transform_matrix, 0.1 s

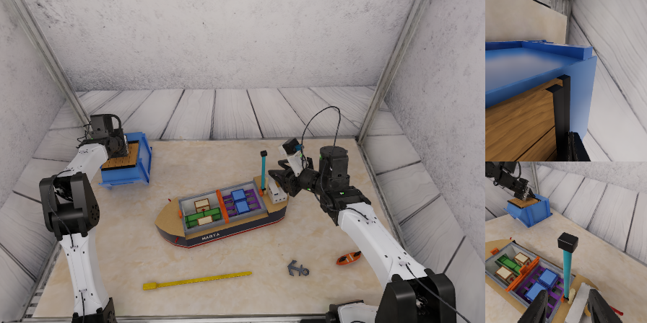R 368 -155 261, 66 67 -35, 72 -69 2, 43. L 625 398 129, 76 11 -64, 64 9 77, 0. Camera -136 -49 865, 66 -1 -75, -2 -100 -1
right matrix: 0.226 0.719 0.657 0.368 0.266 -0.694 0.669 -0.155 0.937 0.023 -0.348 0.261; gripper: 0.043
left matrix: -0.140 0.636 0.759 0.625 0.990 0.090 0.108 0.398 0.001 0.767 -0.642 0.129; gripper: 0.000

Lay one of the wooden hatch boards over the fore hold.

right matrix: 0.227 0.719 0.657 0.368 0.266 -0.694 0.669 -0.155 0.937 0.023 -0.348 0.260
left matrix: -0.142 0.662 0.736 0.615 0.990 0.090 0.109 0.397 0.006 0.744 -0.668 0.125
